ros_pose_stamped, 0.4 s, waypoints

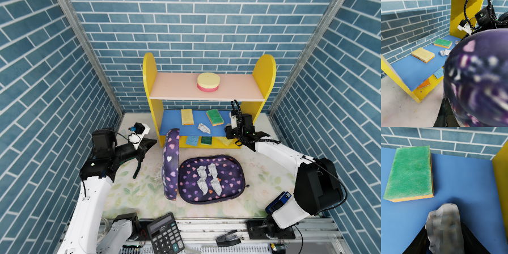R 461 -175 157, 76 13 -64, 16 -99 0, 45. L 286 206 288, 60 -72 -35, -77 -64 1, 0. Camera -57 61 798, 64 -1 -77, -1 -100 1
right_pose: {position: {x: 0.4606, y: -0.1748, z: 0.1571}, orientation: {x: -0.902, y: -0.075, z: -0.424, w: 0.035}}
right_gripper: {position: 0.0451}
left_pose: {position: {x: 0.2856, y: 0.2062, z: 0.2878}, orientation: {x: 0.746, y: -0.344, z: 0.514, w: 0.246}}
left_gripper: {position: 0.0000}

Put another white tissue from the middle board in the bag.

right_pose: {position: {x: 0.4502, y: -0.1761, z: 0.1948}, orientation: {x: -0.901, y: -0.075, z: -0.426, w: 0.035}}
right_gripper: {position: 0.0409}
left_pose: {position: {x: 0.2856, y: 0.2062, z: 0.2879}, orientation: {x: 0.747, y: -0.344, z: 0.513, w: 0.246}}
